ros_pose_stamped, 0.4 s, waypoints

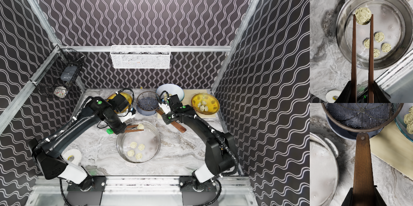R 352 -138 152, 42 29 -86, 58 -81 1, 27. L 225 113 231, 12 -11 -99, -74 -68 -1, 32. Camera -124 -68 892, 63 0 -78, 0 -100 0
right_pose: {position: {x: 0.3524, y: -0.1383, z: 0.1516}, orientation: {x: -0.918, y: -0.296, z: -0.252, w: 0.076}}
right_gripper: {position: 0.0272}
left_pose: {position: {x: 0.2253, y: 0.1131, z: 0.2307}, orientation: {x: 0.912, y: -0.401, z: 0.076, w: 0.029}}
left_gripper: {position: 0.0316}

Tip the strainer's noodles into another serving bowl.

right_pose: {position: {x: 0.3497, y: -0.1354, z: 0.1391}, orientation: {x: -0.916, y: -0.312, z: -0.238, w: 0.081}}
right_gripper: {position: 0.0000}
left_pose: {position: {x: 0.2277, y: 0.1108, z: 0.2403}, orientation: {x: 0.917, y: -0.385, z: 0.099, w: 0.041}}
left_gripper: {position: 0.0272}
